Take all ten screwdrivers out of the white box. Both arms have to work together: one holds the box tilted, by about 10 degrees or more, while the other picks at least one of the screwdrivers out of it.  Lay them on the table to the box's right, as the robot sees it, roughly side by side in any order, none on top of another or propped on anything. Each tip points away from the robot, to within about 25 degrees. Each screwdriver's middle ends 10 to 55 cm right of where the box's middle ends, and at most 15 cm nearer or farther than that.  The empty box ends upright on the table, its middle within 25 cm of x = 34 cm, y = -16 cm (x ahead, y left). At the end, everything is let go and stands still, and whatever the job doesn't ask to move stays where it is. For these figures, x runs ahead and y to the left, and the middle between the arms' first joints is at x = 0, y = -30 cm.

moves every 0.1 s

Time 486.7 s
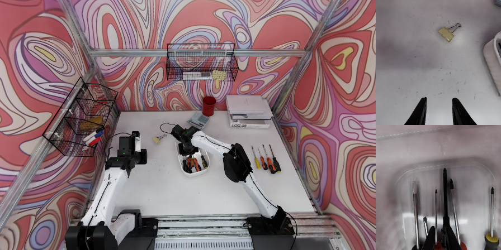C551 R499720376502597523599494515013 L442687355502579561600498500030

R492502504503500504500
R494503503503500503500
R494501502502500503500
R497502501
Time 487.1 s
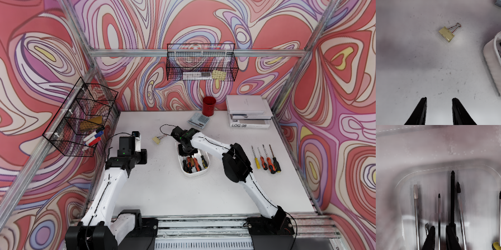C551 R498723376501597524599495515013 L442687355502579561600498500030

R497502501
R496503501
R496501501
R496499501
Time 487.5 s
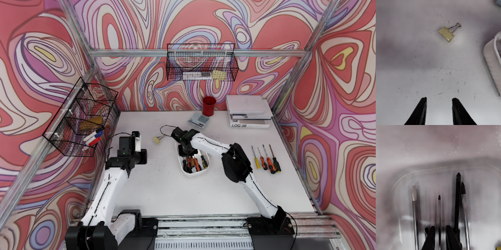C551 R498724376501597525599495515013 L442687355502579561600498500030

R497499501
R497499501
R497498500
R497499500
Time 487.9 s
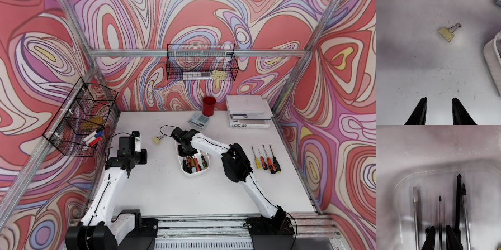C551 R498724377500597525599496515013 L442687355502579561600498500030

R498499500
R498499499
R499499499
R499499499
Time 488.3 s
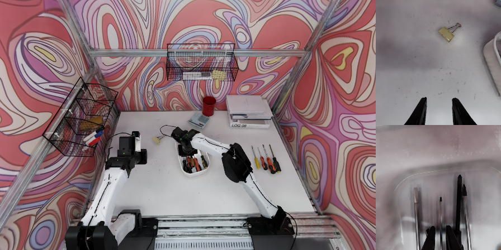C551 R498724377500597526599496515013 L442687355502579561600498500030

R499499499
R499499499
R499499499
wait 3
R499499499500500500487
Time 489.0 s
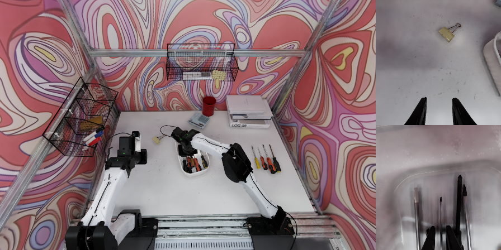C551 R498724377499597526599497515008 L442687355502579561600498500030

R499499499499500500487
hold
R502498500
R504494499
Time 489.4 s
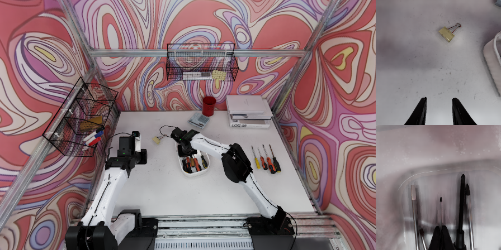C551 R497724376499597526599497515002 L442687355502579561600498500030

R505490498498500498499
R504477500
R503465501500500499499
R497450508507500503499
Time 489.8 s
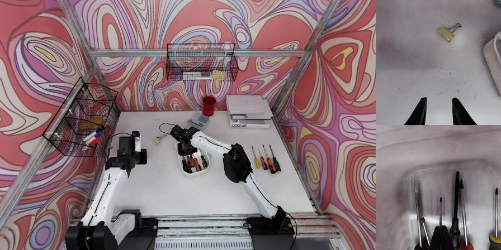C551 R497718376500597524599496515002 L442687355502579561600498500030

R496444510513500504499
R499433514520502506499
R501418520527503508499
R500431518523503508499
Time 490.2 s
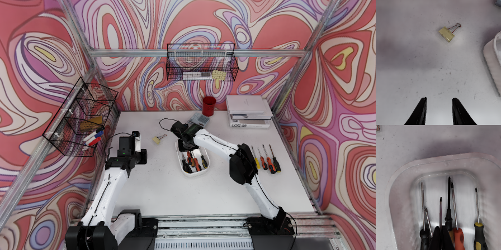C551 R498705377497593535599498514002 L442687355502579561600498500030

R512448518519503507499
R527469516515504504499
R532482512511504501499
R535481516510503502499
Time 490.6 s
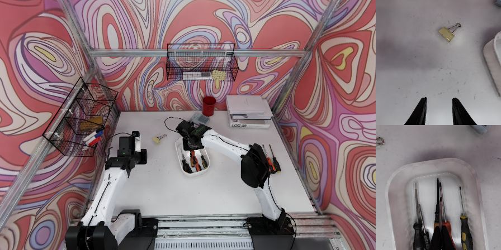C551 R505700376497591542599498512002 L442687355502579561600498500030

R537477520511503504499
R542479517510502503499
R531479515509501503499
R529480515509500503499
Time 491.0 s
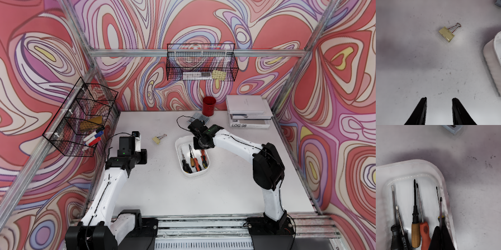C551 R518700377499590543600497508002 L442687355502579561600498500030

R531483513509500503499
R539487511507500502499
R530484512507500502499
R528484514508499503499
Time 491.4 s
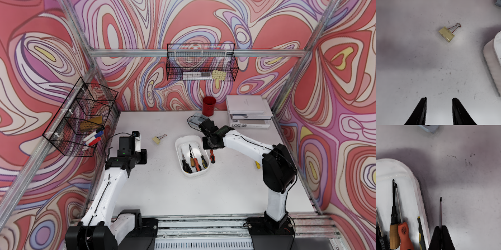C551 R531700378501590544600496505002 L442687355502579561600498500030

R529488512508499503499
R537492510507499503499
R529488512507499503499
R527488513508498503499
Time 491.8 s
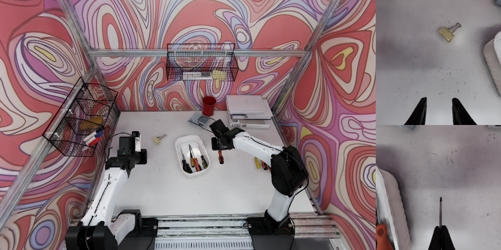C551 R543702377502590544600496503002 L442687355502579561600498500030

R527491513509498503499
R535496510508498502499
R529493512507499502499
R528492513508498502499
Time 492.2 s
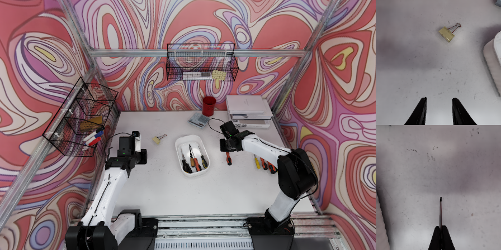C551 R554705377503590544600496502002 L442687355502579561600498500030

R528492513508498502499
R537496510507498501499
R530493511507498501499
R529493512508497501499
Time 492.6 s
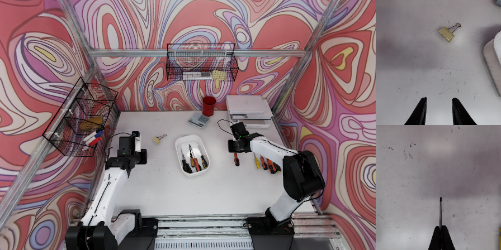C551 R566708377504590543600496500002 L442687355502579561600498500030

R530494512508497501499
R537497511508498501499
R530495512508498500499
R529495512508497500499
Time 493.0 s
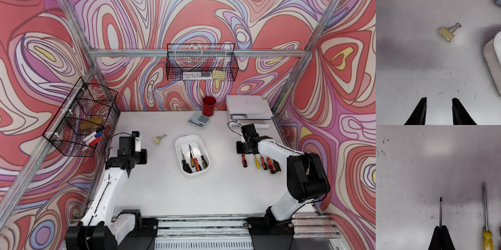C551 R576711376504590543600496498002 L442687355502579561600498500030

R530495513509496500499
R537498512508497500499
R527494512508497500499
R518498514508496500499
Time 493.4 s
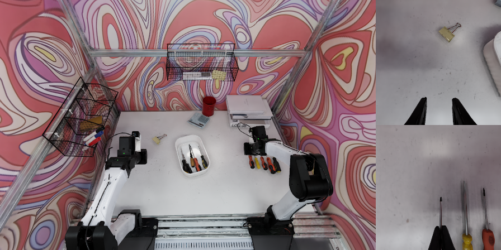C551 R588715376505590544600496497002 L442687355502579561600498500030

R512502514509496500499
R511504512508497500499
R509508510506498499499
R505509510505497499499
